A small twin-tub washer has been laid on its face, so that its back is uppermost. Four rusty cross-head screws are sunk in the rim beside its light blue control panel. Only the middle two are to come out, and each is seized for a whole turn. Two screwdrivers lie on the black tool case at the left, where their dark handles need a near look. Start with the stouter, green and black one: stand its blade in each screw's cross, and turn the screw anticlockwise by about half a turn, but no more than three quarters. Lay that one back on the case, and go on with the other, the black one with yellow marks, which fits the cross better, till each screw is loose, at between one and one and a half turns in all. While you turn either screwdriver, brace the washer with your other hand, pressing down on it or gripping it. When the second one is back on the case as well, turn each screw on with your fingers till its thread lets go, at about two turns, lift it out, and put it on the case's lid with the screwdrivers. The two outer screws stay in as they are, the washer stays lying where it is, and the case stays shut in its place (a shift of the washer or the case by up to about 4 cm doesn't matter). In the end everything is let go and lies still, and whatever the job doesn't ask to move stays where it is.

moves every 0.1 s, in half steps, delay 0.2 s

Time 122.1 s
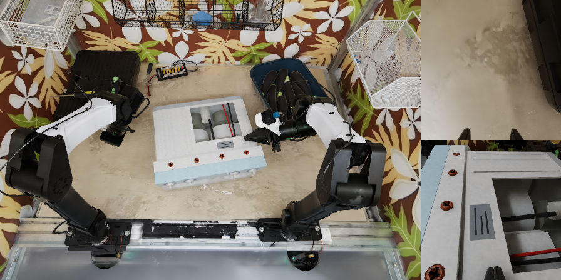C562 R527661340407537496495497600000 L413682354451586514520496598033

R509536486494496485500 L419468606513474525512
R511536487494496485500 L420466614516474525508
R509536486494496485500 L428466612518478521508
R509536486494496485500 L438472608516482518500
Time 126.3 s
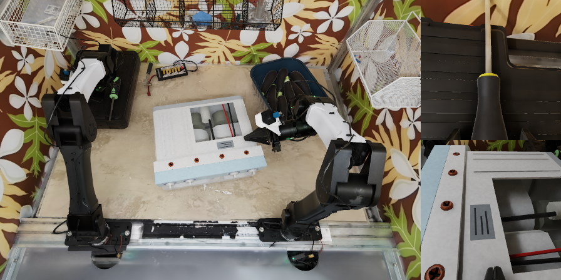C562 R527661340407537496495497600000 L382684400431572511499484599046

R511536487494496485500 L503502500
R509536486494496485500
R509536486494496485500 L503500500500500497460
R511536487494496485500 L503500500500500497460
R511536487494496485500 L506480495500500500474
R509536486494496485500 L513460488500500500473
R509536486494496485500 L519444471500500500473
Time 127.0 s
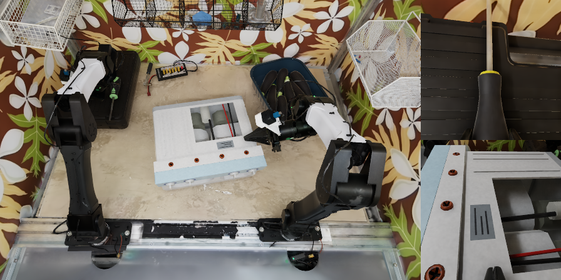C562 R527661340407537496495497600000 L382684400432573511499484599028

R511536487494496485500 L524430458500500503473
R511536487494496485500 L528424430500502507490
R509536486494496485500 L523422409501500512490
R509536486494496485500 L518428390502502513490
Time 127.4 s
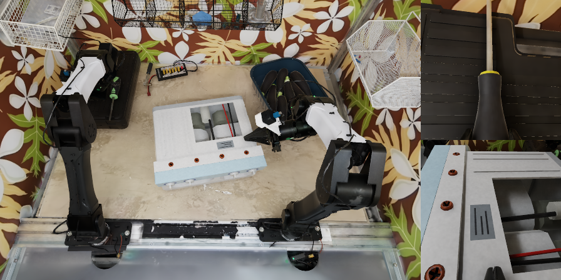C562 R527661340407537496495497600000 L386682397436577510498485599028

R509536486494496485500 L516434389508502514490
R511536487494496485500 L517448381508506514490
R509536486494496485500 L521460383511510515490
R509536486494496485500 L520480386512512513490
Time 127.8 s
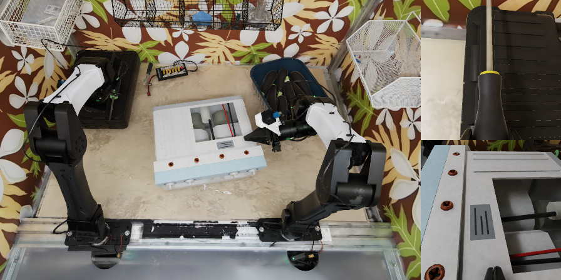C562 R527661340407537496495497600000 L392676378437578509500489599028

R509536486494496485500 L520498391512512513490
R511536487494496485500 L513534416512510513490
R511536487494496485500 L506564441512508513490
R509536486494496485500 L499590468513504515490
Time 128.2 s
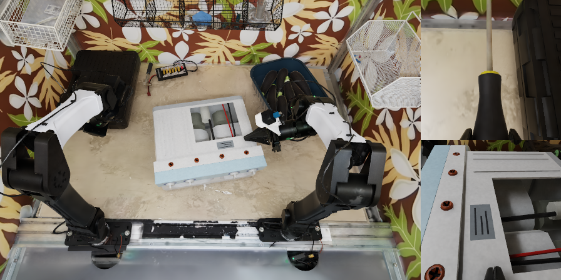C562 R527661340407537496495497600000 L399677355438578513506489599028

R509536486494496485500 L496600488515502514490
R509536486494496485500 L495578511519502513490
R511536487494496485500 L492562523519502513490
R511536487494496485500 L490534530517502513490
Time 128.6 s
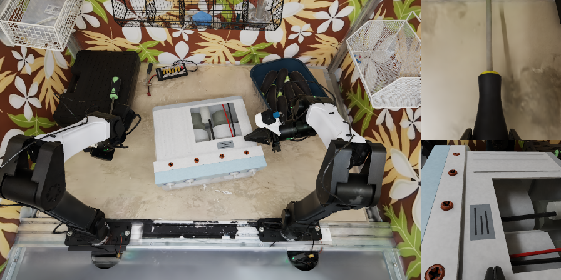C562 R527661340407537496495497600000 L401695344439578513509491599028

R509536486494496485500 L488518528515500514490
R509536486494496485500 L489506523511500512490
R509536486494496485500 L489502515508502511490
R511536487494496485500 L490498510504502509490
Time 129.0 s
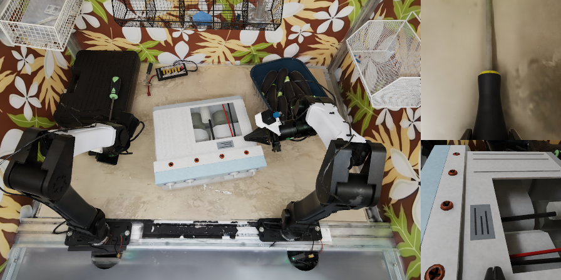C562 R527661340407537496495497600000 L401702346437576517509486599028

R511536487494496485500 L492498509503502508490
R509536486494496485500 L492496506502502509490
R511536487494496485500 L492496506502502509490
R511536487494496485500 L492496506502502509490
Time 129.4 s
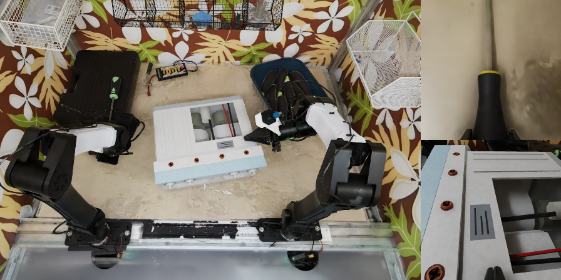C562 R527661340407537496495497600000 L400703346437575518509484598028

R509536486494496485500 L492496503500502507490
R509536486494496485500 L493496500500502507490
R511536487494496485500 L493494500499502506490
R509536486494496485500 L494494499499502506490
